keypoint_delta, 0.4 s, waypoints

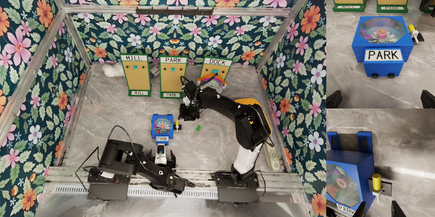R 99 899 470, -36 93 0, 93 36 -4, 31. L -11 925 299, 3 41 91, 100 1 -3, 92. Camera 990, 0 86 51, 100 0 0

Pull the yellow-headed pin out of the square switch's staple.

R482537501495497500504501501 L505527546504489506494489504
